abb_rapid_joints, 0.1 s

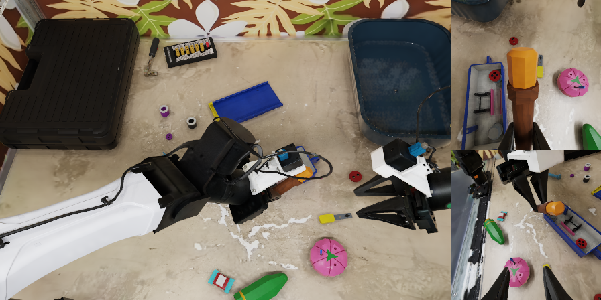R joints -3 77 55 -71 -56 -80, 210 -172 176, -1 83 -56, 97 -12 -19, 36. L joints -47 90 56 -14 18 18, 246 -31 124, 20 -67 -71, -95 -30 2, 18. Camera 18 24 703, 47 5 -88, 3 -100 -4
T_ROB_R: MoveAbsJ [-2.6,76.7,55.1,-70.6,-56.0,-80.5], vmax, fine, tool0;
T_ROB_R: g_MoveTo 36.1;
T_ROB_L: MoveAbsJ [-46.5,89.6,55.9,-13.7,18.2,18.0], vmax, fine, tool0;
T_ROB_L: g_MoveTo 18.2;

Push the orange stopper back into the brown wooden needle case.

T_ROB_R: MoveAbsJ [-2.5,76.9,55.2,-71.4,-56.9,-80.3], vmax, fine, tool0;
T_ROB_R: g_MoveTo 36.6;
T_ROB_L: MoveAbsJ [-45.9,101.2,75.7,-38.1,10.9,20.8], vmax, fine, tool0;
T_ROB_L: g_MoveTo 4.8;
